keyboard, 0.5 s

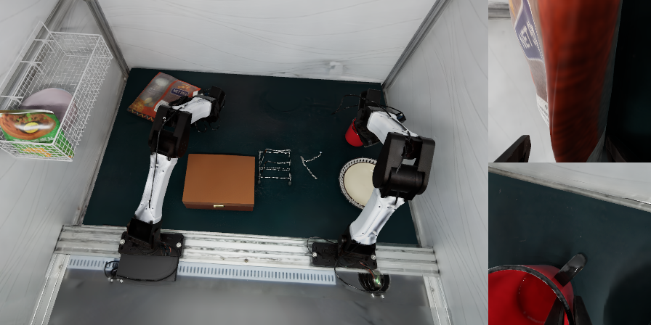R 475 849 555, 49 83 25, 26 13 -96, 9. L -266 888 701, -85 36 38, 32 93 -15, 67. Camera 927, 1 89 46, 100 -1 0

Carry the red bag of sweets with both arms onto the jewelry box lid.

R> x9
